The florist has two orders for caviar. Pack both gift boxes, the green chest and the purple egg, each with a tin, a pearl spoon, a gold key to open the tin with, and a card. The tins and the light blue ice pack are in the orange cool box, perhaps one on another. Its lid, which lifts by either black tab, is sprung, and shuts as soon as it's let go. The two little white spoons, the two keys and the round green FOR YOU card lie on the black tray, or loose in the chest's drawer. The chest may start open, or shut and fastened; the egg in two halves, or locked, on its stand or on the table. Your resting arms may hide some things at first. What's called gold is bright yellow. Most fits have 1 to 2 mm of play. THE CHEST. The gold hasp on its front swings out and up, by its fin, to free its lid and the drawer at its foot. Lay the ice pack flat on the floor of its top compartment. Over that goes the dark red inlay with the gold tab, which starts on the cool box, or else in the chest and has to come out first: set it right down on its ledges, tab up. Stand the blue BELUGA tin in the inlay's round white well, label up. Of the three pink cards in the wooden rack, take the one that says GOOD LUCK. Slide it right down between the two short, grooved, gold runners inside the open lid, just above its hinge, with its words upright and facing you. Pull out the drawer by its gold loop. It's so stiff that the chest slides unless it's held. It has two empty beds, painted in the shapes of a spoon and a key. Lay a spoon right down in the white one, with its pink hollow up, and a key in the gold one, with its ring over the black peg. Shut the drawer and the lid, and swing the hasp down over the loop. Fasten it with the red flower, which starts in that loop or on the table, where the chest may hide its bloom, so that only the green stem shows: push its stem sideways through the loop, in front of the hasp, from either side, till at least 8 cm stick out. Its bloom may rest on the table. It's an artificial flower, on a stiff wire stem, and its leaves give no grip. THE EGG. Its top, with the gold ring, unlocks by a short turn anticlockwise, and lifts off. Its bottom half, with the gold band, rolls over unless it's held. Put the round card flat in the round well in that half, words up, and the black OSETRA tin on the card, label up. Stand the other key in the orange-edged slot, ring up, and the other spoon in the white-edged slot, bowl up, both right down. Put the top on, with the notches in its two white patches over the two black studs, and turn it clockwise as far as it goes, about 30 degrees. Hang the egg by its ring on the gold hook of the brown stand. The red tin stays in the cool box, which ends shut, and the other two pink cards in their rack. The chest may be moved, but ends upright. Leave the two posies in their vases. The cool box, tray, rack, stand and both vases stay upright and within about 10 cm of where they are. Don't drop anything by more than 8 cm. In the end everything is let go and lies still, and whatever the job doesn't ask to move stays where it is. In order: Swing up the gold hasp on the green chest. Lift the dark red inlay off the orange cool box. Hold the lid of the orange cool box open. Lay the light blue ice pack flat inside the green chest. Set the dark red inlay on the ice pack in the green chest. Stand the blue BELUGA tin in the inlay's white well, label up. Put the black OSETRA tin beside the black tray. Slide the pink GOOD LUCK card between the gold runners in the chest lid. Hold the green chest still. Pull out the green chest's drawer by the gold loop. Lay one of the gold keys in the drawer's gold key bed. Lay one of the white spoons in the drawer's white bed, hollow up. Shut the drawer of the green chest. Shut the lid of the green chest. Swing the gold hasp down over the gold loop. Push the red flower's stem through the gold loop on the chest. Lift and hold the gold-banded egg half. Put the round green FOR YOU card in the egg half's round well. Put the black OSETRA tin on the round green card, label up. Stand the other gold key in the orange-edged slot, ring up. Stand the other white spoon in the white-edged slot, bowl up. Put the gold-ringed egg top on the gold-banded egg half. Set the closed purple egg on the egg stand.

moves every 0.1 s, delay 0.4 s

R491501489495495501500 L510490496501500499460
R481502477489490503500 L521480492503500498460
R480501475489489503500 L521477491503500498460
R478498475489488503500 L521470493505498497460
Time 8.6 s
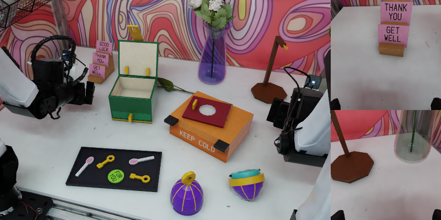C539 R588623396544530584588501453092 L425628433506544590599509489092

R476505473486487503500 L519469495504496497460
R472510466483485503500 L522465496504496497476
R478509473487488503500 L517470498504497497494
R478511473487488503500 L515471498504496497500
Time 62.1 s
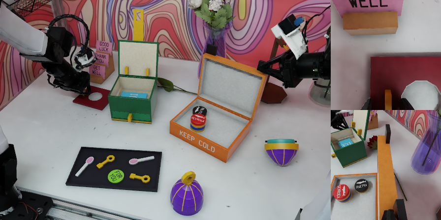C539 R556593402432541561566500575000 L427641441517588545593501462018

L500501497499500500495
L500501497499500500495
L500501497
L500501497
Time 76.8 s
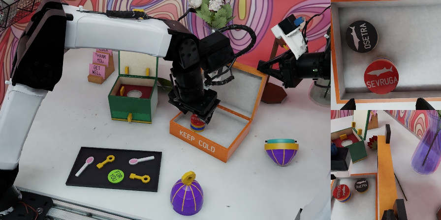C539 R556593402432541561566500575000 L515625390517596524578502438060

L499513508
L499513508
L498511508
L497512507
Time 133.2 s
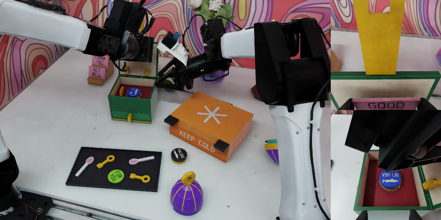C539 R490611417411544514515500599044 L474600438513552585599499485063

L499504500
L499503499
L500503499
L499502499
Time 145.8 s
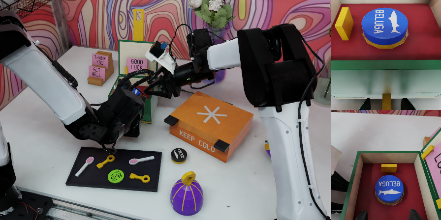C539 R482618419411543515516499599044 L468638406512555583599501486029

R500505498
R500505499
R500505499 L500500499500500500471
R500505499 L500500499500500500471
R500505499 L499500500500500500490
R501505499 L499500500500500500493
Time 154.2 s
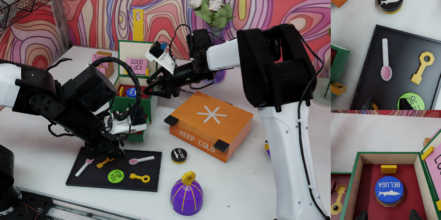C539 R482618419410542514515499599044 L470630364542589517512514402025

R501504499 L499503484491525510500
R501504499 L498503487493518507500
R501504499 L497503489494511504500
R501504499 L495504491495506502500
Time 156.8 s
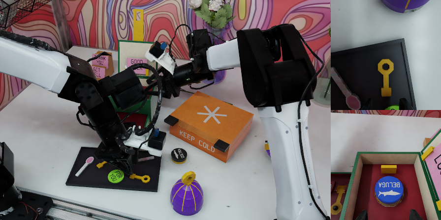C539 R482618419410542514515499599044 L478636356531595492473501404025

R501504499 L500515499
R501504499 L499513498
R501504499 L498513498501499502500
R501504499 L497512498
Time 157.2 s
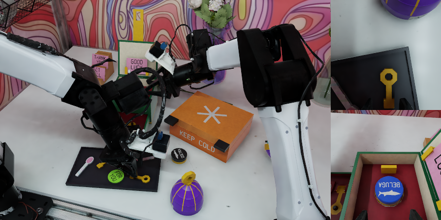C539 R482618419410542514515499599044 L480638356533594492474501404025

R501504499 L496511498
R501504499 L496510498
R501504499 L496508498
R501504499 L495508497
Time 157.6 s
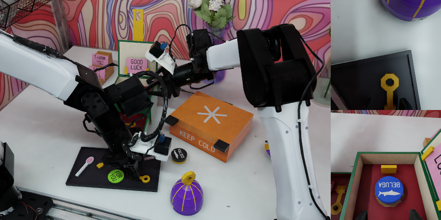C539 R482618419410542514515499599044 L481640356533594492474501404025

R501504499 L495508497
R501504499 L495508497
R501504499 L496506498
R501504499 L498504500
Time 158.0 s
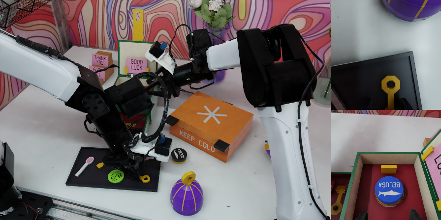C539 R482618419410542514515499599044 L481641356533594492474501404025

R501504499 L499502501
R501504499
R501504499
R501504499
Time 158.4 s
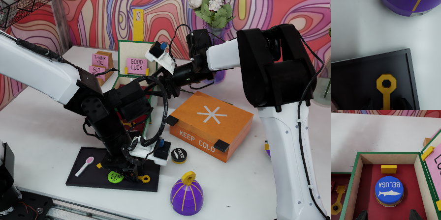C539 R482618419410542514515499599044 L480642355531595493474501403025

R501504499 L500500500500501501474
R501504499 L500500500500501501474
R501504499 L500500500500501500489
R501504499 L500500500500500500489
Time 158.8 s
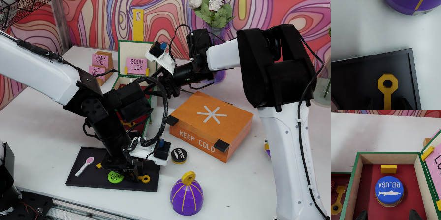C539 R482618419410542514515499599044 L480642356531595494475502403025

R501504499 L500500500500500500489
R501504499
R501504499
R501504499
R501504499
R501504499
R501504499
R501504499
R501504499
R501504499 L500500500500500501514
R501504499 L499500500500500501508
R501504499 L500499500500500500506
R501504499 L501498499
R501504499 L502499499
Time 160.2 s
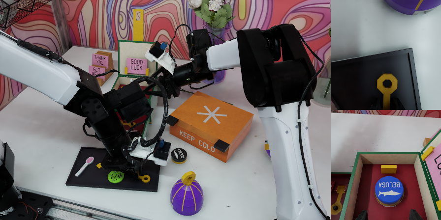C539 R482618419410542514515499599044 L480642356531595494475502403017

R501504499 L502500499
R501504499 L502500499
R501504499 L502500499
R501504499 L502500499
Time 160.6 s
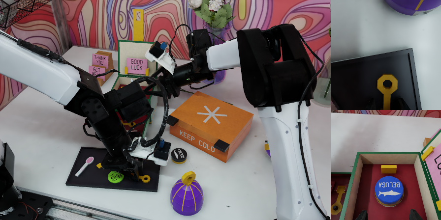C539 R482618419410542514515499599044 L480642356531595494474502403020

R501504499 L502500499
R501504499
R501504499
R501504499
R501504499
R501504499 L501500500500500500480
R501504499 L501500500500500500480
R501504499 L500500501500500500494
R501504499 L500500501500500500495
R501504499 L500500501500500500495
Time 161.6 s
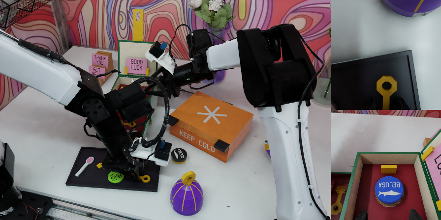C539 R482618419410542514515499599044 L480642355531595493474502403006

R501504499
R501504499
R501504499
R501504499
R501504499
R501504499
R501504499
R501504499
R501504499 L499488499
R501504499 L497475498499501501495
R501504499 L495471513500500499495
R501504499 L494468527500498495495
R501504499 L493476526500498494495
R501504499 L492477527500500494495
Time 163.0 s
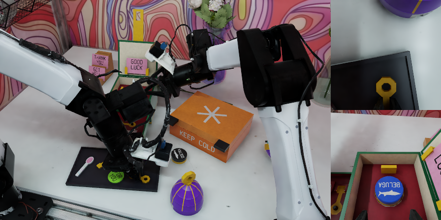C539 R482618419410542514515499599044 L480642355529595492474500403006

R501504499 L494474526500502493495
R501504499 L495469533500501491495
R501504499 L495470537500501490495
R501504499 L494473536500501490495
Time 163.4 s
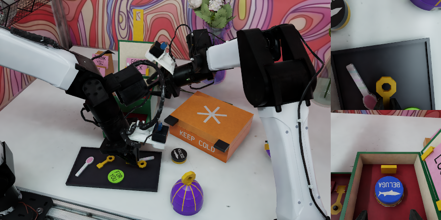C539 R482618419410542514515499599044 L477637363530595494478501402006

R501504499 L493476534500502491495
R501504499 L493483535499502491495
R501504499 L493489535498502491495
R501504499 L494493533498502492495
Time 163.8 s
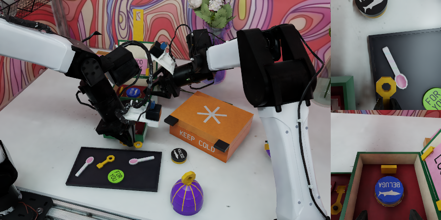C539 R482618419410542514515499599044 L474630379536593496483503401006

R501504499 L496494529499502491495
R501504499 L499494524500503491495
R501504499 L501494520500503491495
R501504499 L503493514500503492495
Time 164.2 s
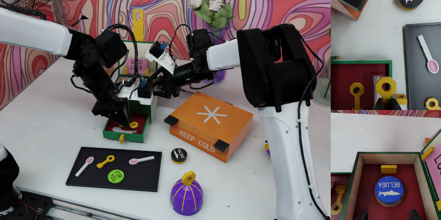C539 R482618419410542514515499599044 L470628390540592497487502401006

R501504499 L505496507501502493495
R501504499 L506499503501502494495
R501504499 L505502501501502495495
R501504499 L503505499500501496495
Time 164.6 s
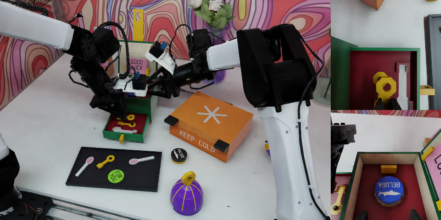C539 R482618419410542514515499599044 L468630397543590495487501401006

R501504499 L502507497499501496495
R501504499 L502507497499501496495
R501504499 L502507498499501496495
R501504499 L502505498499501496495
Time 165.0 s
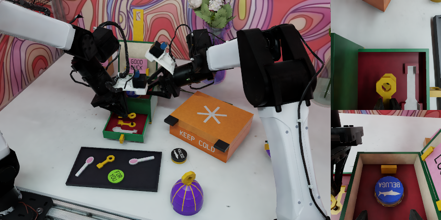C539 R482618419410542514515499599044 L469631399544589496486503401006

R501504499 L502501498499501496495
R501504499 L502499498500501496495
R501504499 L502497498500501496495
R501504499 L501498497499501496495
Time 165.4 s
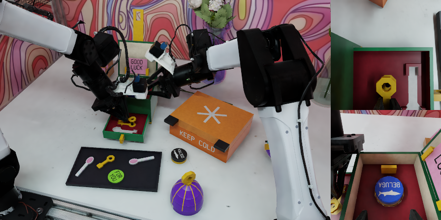C539 R482618419410542514515499599044 L469634399544590496486502401006

R501504499 L501497497499501497495
R501504499 L501497497
R501504499 L501498498
R501504499 L500498498
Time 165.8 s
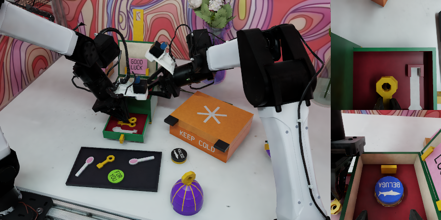C539 R482618419410542514515499599044 L470634399545589496486502401006

R501504499 L500498498
R501504499 L500499498
R501504499 L500499498
R501504499 L500499498
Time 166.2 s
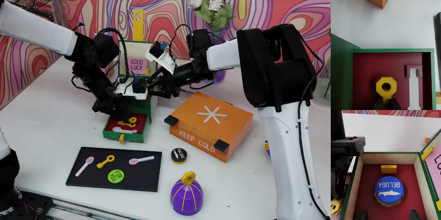C539 R482618419410542514515499599044 L470634399547588495486502401006

R501504499 L500499498
R501504499
R501504499
R501504499
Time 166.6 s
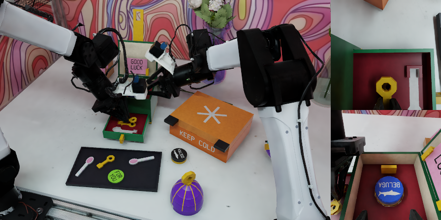C539 R482618419410542514515499599044 L470634399547588495485503401006

R501504499
R501504499 L501501499
R501504499 L502504498
R501504499 L501505499
R501504499 L499507500
R501504499 L496507500
R501504499 L493508500
R501504499 L492508499498499503495
R501504499 L491509499498499504495
R501504499 L492509498498499510495
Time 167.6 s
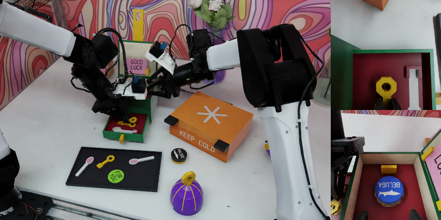C539 R482618419410542514515499599044 L470634399548588496485504401006

R501504499 L493510498499499515495
R501504499 L496511499500499517495
R501504499 L500509505502499516495
R501504499 L500508506502498512495
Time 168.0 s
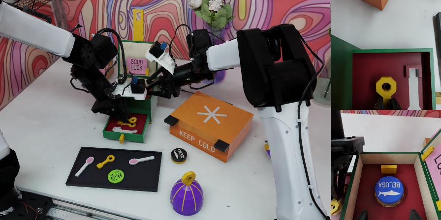C539 R482618419410542514515499599044 L469634398548588496485504401006

R501504499 L499507506502498509495
R501504499 L497507507502498507495
R501504499 L497507507501498506495
R501504499 L497507507501498506495
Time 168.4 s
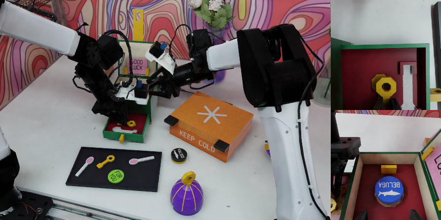C539 R482618419410542514515499599044 L469636397537593495484502401006

R501504499 L497507507501498506495
R501504499 L497507507501498505495
R501504499 L496507506502498504495
R501504499 L497507505502499503495
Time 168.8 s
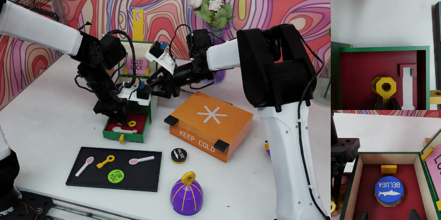C539 R482618419410542514515499599044 L469635397535594495484501401006

R501504499 L497507505502499503495
R501504499 L497507505502499503495
R501504499 L497505504
R501504499 L498503502501499502495
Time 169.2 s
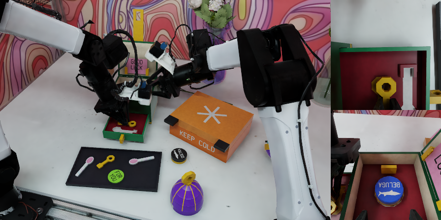C539 R482618419410542514515499599044 L469635397534594495484500401006

R501504499 L498501502501500501495
R501504499 L499499501
R501504499 L499497501
R501504499 L499496501501500500495
R501504499 L498495502501499504495
R501504499 L498494503502499507495
R501504499 L499493504503499509495
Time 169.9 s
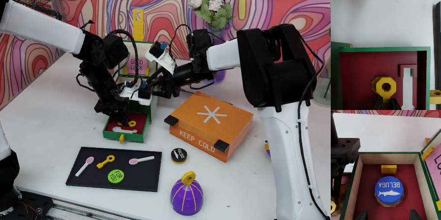C539 R482618419410542514515499599044 L469635397533594495484500401006

R501504499 L500493505503499509495
R501504499 L500496503502499506495
R501504499 L500499502
R501504499
